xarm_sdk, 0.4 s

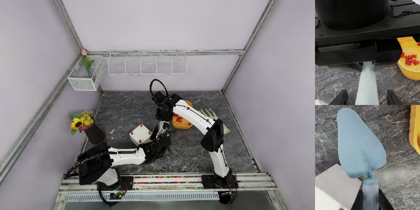R 334 26 157, 19 15 -97, -15 -97 -18, 19. L 275 36 165, 97 -11 -23, -18 -93 -31, 47. Camera -124 60 877, 63 -1 -78, -2 -100 0
right.set_servo_cartesian([334.3, 26.5, 157.3, -169.4, -9.2, -10.5])
right.set_gripper_position(176)
left.set_servo_cartesian([274.6, 36.2, 164.7, -127.0, -67.1, -61.6])
left.set_gripper_position(437)

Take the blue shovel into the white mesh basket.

right.set_servo_cartesian([334.4, 26.8, 157.4, -169.3, -9.2, -10.5])
right.set_gripper_position(66)
left.set_servo_cartesian([274.5, 36.4, 164.4, -127.1, -67.1, -61.6])
left.set_gripper_position(26)
